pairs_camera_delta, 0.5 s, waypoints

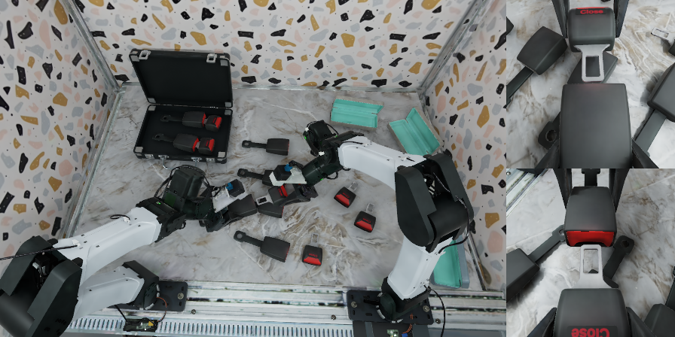R 73 71 817, -73 54 42, -32 -81 48, 51. L -46 109 798, 73 11 68, 33 81 -49, 48. Camera 823, 0 -51 -86

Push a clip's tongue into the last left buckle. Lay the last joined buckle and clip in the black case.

R: position x=-1 y=+1 z=+1 rotation rx=+0.2 ry=-0.1 rz=+0.1 grip=-41 | L: grip=-43
